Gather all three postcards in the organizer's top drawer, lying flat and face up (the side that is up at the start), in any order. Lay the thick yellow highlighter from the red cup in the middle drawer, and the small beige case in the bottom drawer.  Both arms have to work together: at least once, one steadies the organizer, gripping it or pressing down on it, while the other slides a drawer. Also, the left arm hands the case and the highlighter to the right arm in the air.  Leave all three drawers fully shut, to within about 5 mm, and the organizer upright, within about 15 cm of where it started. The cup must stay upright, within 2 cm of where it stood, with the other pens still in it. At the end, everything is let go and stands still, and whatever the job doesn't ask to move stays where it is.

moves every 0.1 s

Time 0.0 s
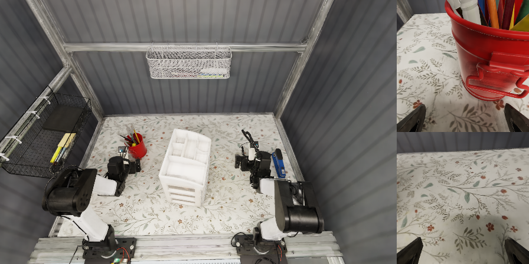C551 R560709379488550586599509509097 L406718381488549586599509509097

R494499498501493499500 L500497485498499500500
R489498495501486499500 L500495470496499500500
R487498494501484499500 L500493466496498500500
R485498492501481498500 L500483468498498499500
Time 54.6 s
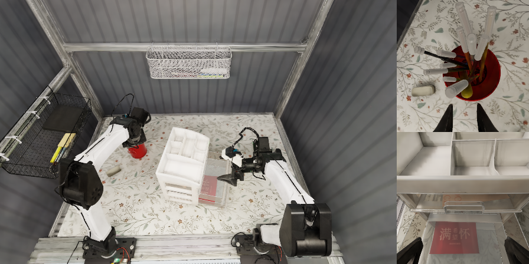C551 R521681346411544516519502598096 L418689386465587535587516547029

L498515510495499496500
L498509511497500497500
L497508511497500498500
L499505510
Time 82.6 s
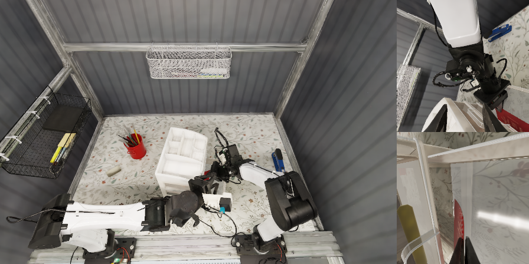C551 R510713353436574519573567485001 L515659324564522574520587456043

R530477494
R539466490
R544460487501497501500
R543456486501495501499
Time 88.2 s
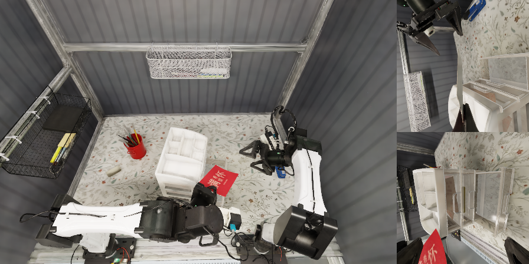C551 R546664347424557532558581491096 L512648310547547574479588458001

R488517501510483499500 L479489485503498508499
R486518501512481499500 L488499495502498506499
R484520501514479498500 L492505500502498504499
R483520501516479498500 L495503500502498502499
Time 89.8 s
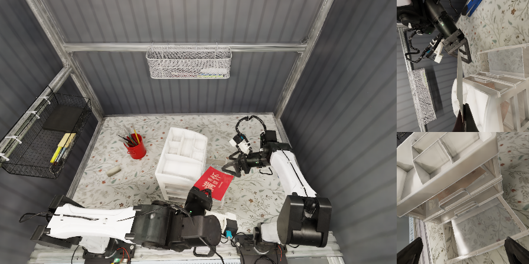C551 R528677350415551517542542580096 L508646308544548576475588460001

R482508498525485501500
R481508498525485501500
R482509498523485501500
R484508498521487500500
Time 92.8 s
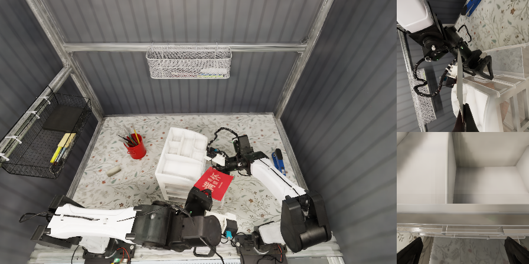C551 R507686347417554510515504599096 L508646308544548576474588460001

R492497512503502499500
R492497512502502499500
R491497511502502498500
R493496511502502498500
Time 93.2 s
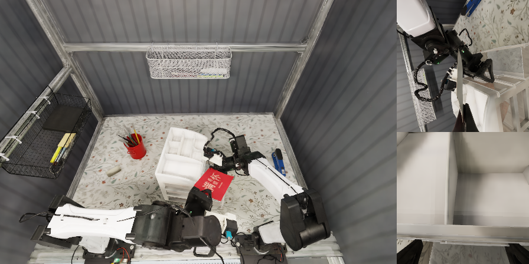C551 R505687347417555509514504599096 L508646308544548576474588460001

R496496511503503499500
R498496511503502499500
R498496511503502499500
R498496510503502499500
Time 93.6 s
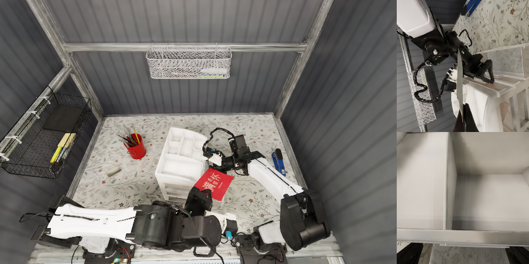C551 R504687348417555509514504599096 L508646308544548576474588460001

R498496510503502499500
R498496509503502499500
R498496508
R499496506
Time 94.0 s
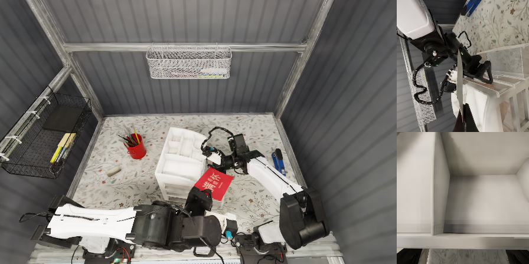C551 R504687349418556511516503599096 L508646308544548576474588460001

R499496504
R499497502
R500497502
R500498501
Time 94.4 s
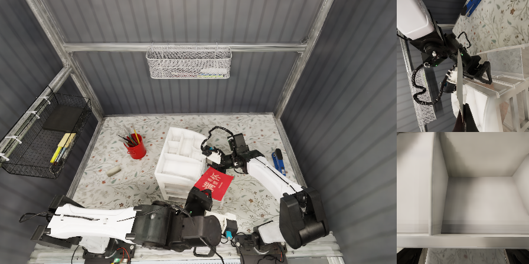C551 R504686350418556512516502599096 L508646308544548576474588460001

hold
hold
hold
hold
R500499500500500501460
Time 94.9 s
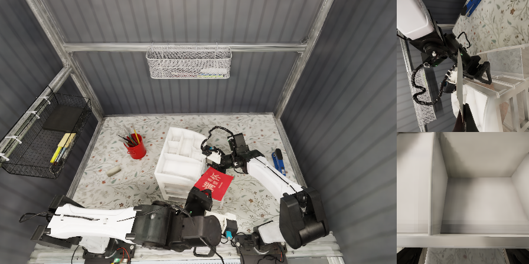C551 R504686350418556513516501599087 L508646308544548576474588460001

R500499500500500501460
R500500499499500501478
R500500498499500500482
R512500493500497501482
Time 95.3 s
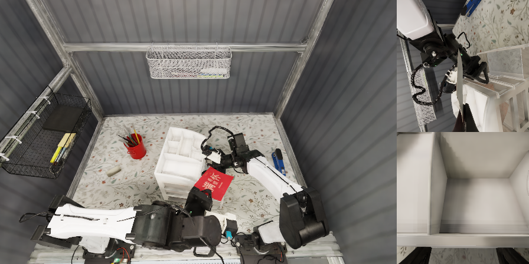C551 R504686351418556513516501599074 L508646308544548576474588460001

R524499488500495501482
R534499485501495501490
R538499484501495501490
R538499484501495501490
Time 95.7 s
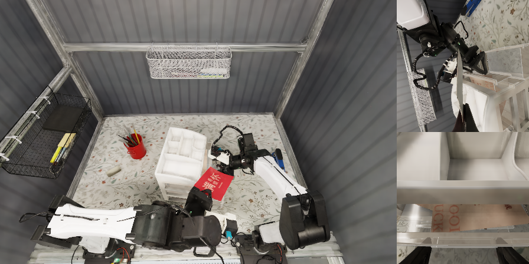C551 R514686349417555512515501599074 L508646308544548576474588460001

R537499484501495501490
R537498484501495501490
R536498484501495501490
R536498486501496501490
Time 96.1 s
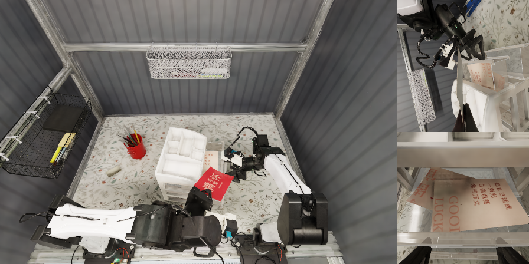C551 R526686347417555512515501599074 L508646308544548576474588460001

R536498487501496501490
R531498489501497500490
R527498491500498500490
R516498493499499501524
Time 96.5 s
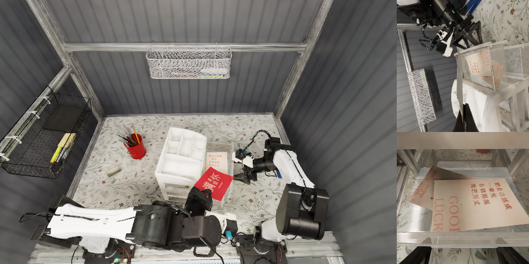C551 R536686346417555513515500599077 L508646308544548576474588460001

R508498494499500501524
R503498494498500501518
R499501490495499501500
R511492488494497495500
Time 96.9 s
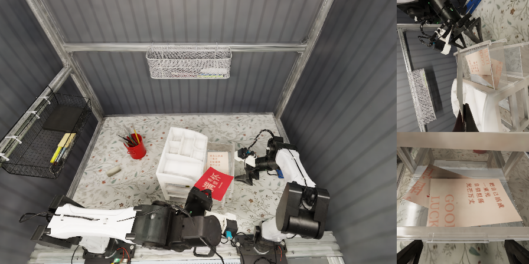C551 R538685348418555515515496599096 L508646308544548576474588460001

R523484486493496488500
R528486495493497491500
R524496496491498497500
R517507495488499503500
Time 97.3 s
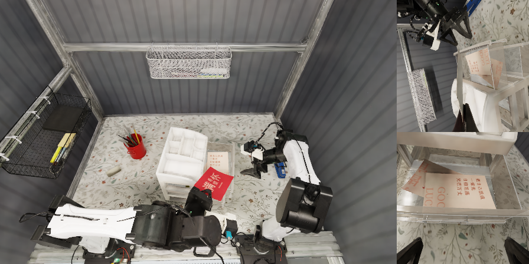C551 R546679352422561517515492599096 L508646308544548576474588460001

R511508495489499505500
R508502496491499505500
R505499496493499505500
R504498495493500506500
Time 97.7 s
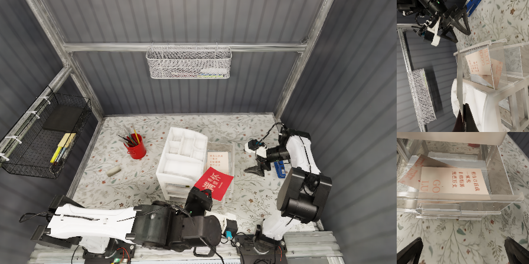C551 R550680355421560515514494599096 L508646308544548576474588460001

R502499494493500507500
R502498495493500507500
R501498496493500507500
R500498495493500506500
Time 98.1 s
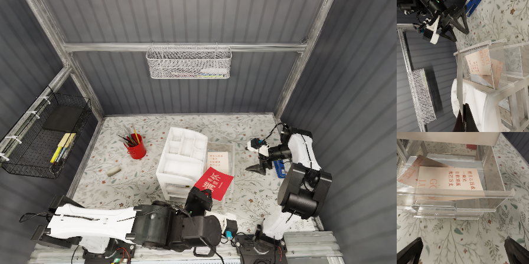C551 R552680357420557515514494599096 L508646308544548576474588460001

R499498493492501506500
R498499491492501505500
R498499490492501505500
R498500490492500504500
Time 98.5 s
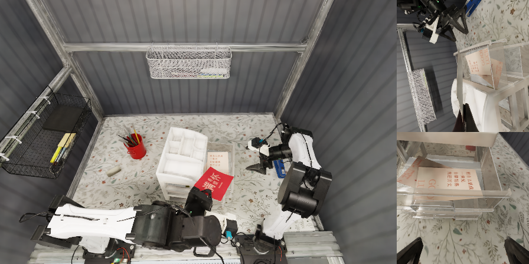C551 R552680357419557516515494599096 L508646308544548576474588460001

R497500490492500504500
R497500490492500504500
R498500491493501504500
R498499492494501503500
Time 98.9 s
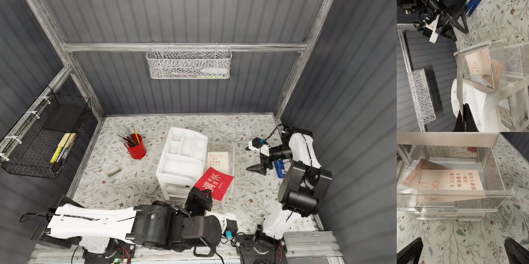C551 R552680356418555514515498599096 L508646308544548576474588460001

R498500494496500502500
R498501496
R499501498
hold
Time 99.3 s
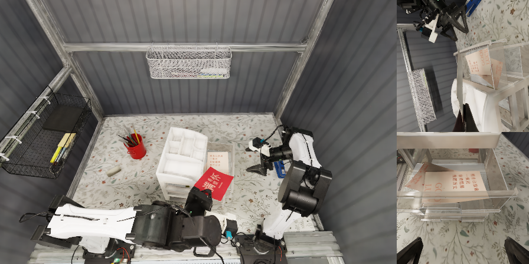C551 R551679355417554512515501599096 L508646308544548576474588460001

hold
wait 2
L505502514498495501499
L510505528496491502499
L513506535494488503499
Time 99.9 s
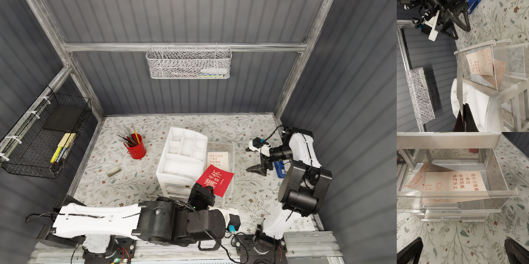C551 R551679355417554512515501599096 L511646312540549577476587457001

L512509539493486504499
L511511537492486505499
L508511534492487505499
L506516535492487506499
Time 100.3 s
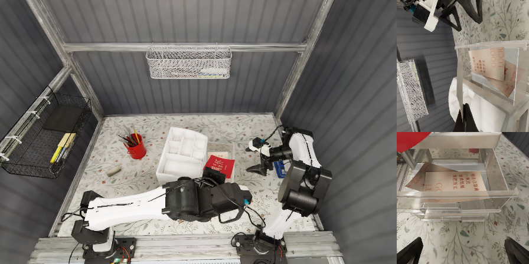C551 R551679355417554512515501599096 L516648325528555579482584448001

L505520535492488506499
L504520531493489506499
L501525527494492506499
L499528523495495505499
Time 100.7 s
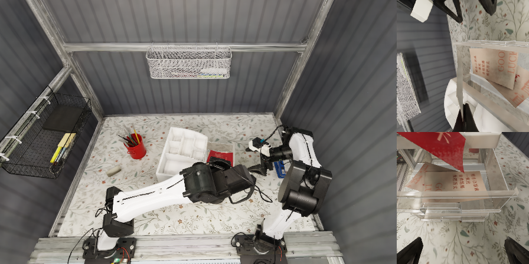C551 R551679355417554512515501599096 L519652335518559579485581443001

L498531521496497504499
L502534521498498503499
L505532521
L506526522
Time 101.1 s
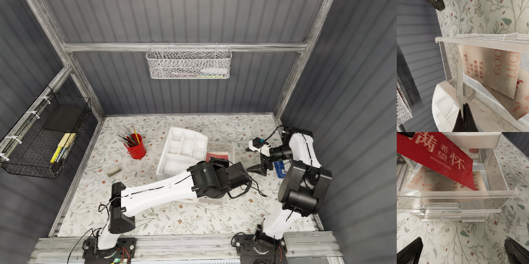C551 R551679355417554512515501599096 L518666342511563577481577439001

L506516514498499496519
L505507507495497495519
L504503500493496495513
L503509497491494497500
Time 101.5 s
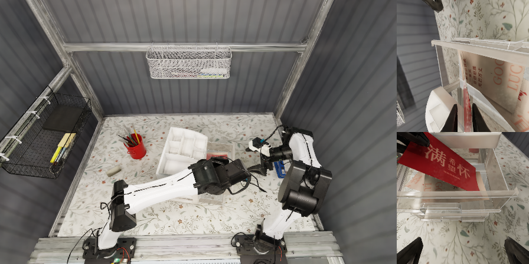C551 R551679355417554512515501599096 L520668344513565575487576436018

L499521495486495498507
L496528493482497499507
L493529491479498497500
L494528490478499496500
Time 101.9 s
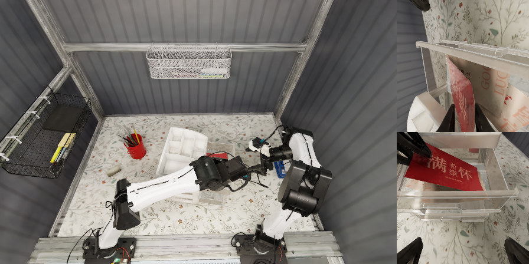C551 R551679355417554512515501599096 L520674343514575565492566425025

L495528486476501495500
L495523482474502493500
L496510479476503491500
L498496478478503490500
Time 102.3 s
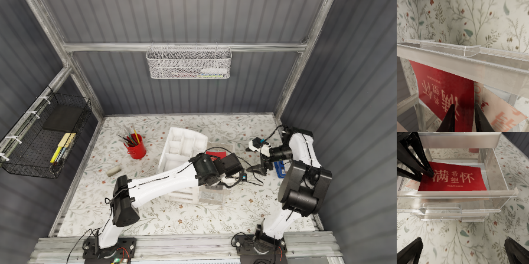C551 R551679355417554512515501599096 L518683339517588545493547412025

L500469478488502492500
L499451477496500495500
L491437479507496496500
L481442479514492499500
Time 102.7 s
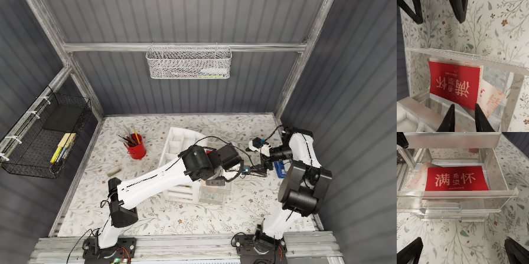C551 R551679355417554512515501599096 L520666335528585545499547412025

L473457478516490503500
L469450482519489500500
L472442483519492495500
L474438481518494492500
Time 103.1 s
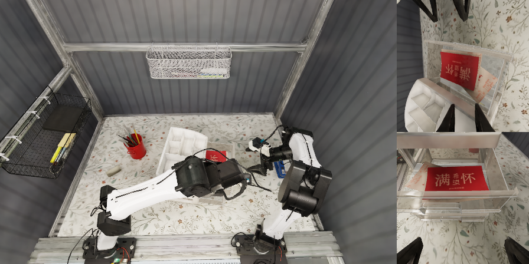C551 R551679355417554512515501599096 L516655326525577558502560420025

L480454488513496493500
L486472496508496497500
L489487503505496500500
L492494503503497501500
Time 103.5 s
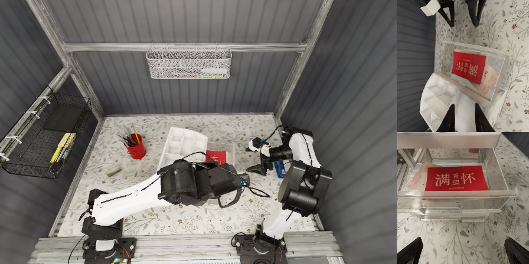C551 R551679355417554512515501599096 L513646323529571564507565424025

L493498503502497502500
L494498503502497502500
L495498502502498501500
L498499502
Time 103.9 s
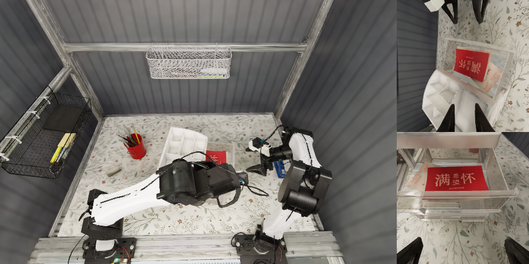C551 R551679355417554512515501599096 L512645324527570566508567426025

L500502501
L500502500
L500503500
hold
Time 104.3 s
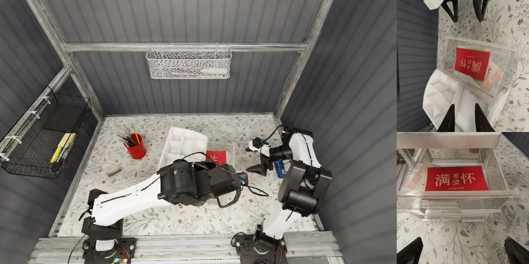C551 R551679355417554512515501599096 L511646324526570566508567426025

hold
L501496500
L501495500
L501495500
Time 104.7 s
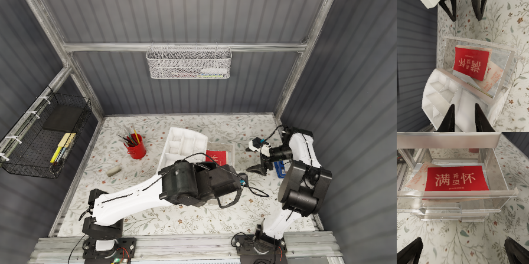C551 R551679355417554512515501599096 L512647324525571566507567426025

L500496499
L500496499
L500496499
L499497499
L499497499
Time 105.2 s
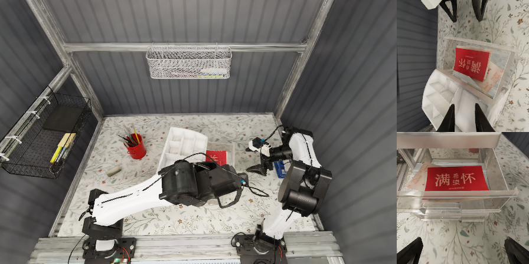C551 R551679355417554512515501599096 L512646324526570566507567426025

R488503493499502500500 L487492506500499495537
R477506486498504500500 L474489511499498492537
R470505481499505499500 L467488515499497490519
R467496489502504498500 L465486518499497489500
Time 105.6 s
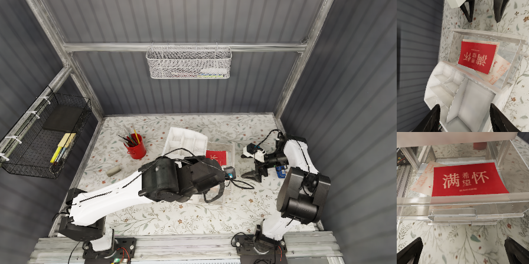C551 R546683349417555510516506598096 L504643326528569567513567427061

R469494499503505499500 L469491517499498490500
R469496504501505500500 L471498515498499493500
R477497505501505501500 L483503511498500496500
R476495509502505501500 L482501511498500495500
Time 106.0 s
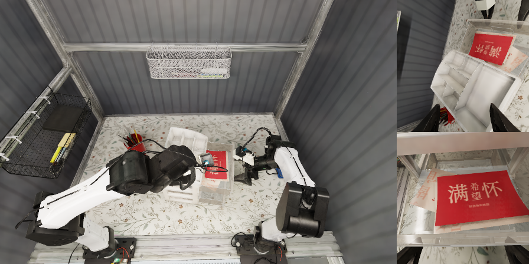C551 R536684346419557511518506598096 L490638332532565569525565428061

R474493512503504501500 L479501512498500495500
R468493512503503500500 L470500514497499494500
R477492511503503500500 L480499510498500495500
R477492512503504500500 L482498509498501494500
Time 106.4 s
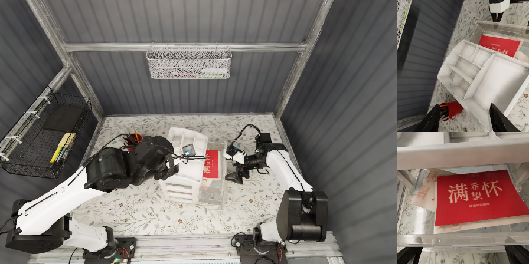C551 R527684348419558511518507598096 L479635336533563571533562429061

R474493512504504501500 L481501512498501494500
R467493512505503501500 L474503516497500493500
R465492512505503501500 L470503516498500490500
R465491514505503501500 L472503515499501488500
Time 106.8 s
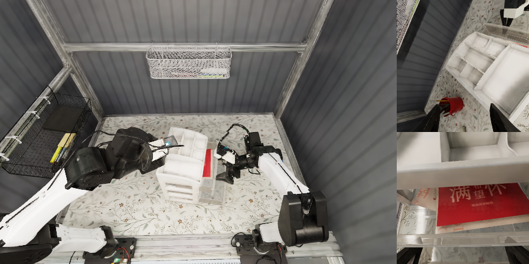C551 R517685348419558509517508598096 L465634341534560572543558431061

R465491515506503501500 L475506515499502487500
R469490514506503501500 L480513515499502487500
R473491513506502501500 L483520515499502487500
R476491512505502502500 L484525514499503486500
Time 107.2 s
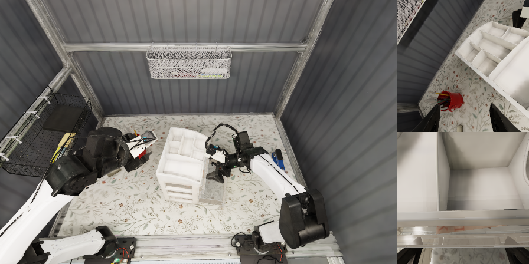C551 R509685349420559510517506598096 L453637345535557574554553434061

R483491512505502502500 L495516510500505489500
R485491511505502502500 L499518509500505489500
R486491510505501502500 L500523509500504488500
R484491510506500502500 L492535510499501487500
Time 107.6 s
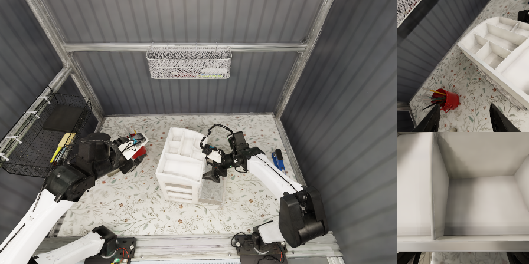C551 R505685349420559510517507598096 L446645348539553575561546436061

R486490510506500502500 L496526508499502490500
R488489509507500502500 L499523507500503489500
R491487508507499503500 L499525508501503488500
R491486508507499503500 L494537507500501488500
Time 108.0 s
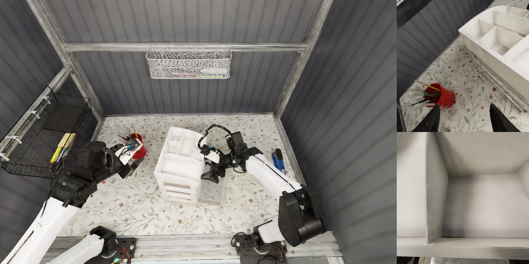C551 R504686349420560509517508598096 L441655349540551576567540438061

R491486508507499504500 L499528505500503490500
R500485503508496506500 L500524506501503489500
R509483498509494508500 L498525507502503488500
R517481493509492510500 L493535507500502488500
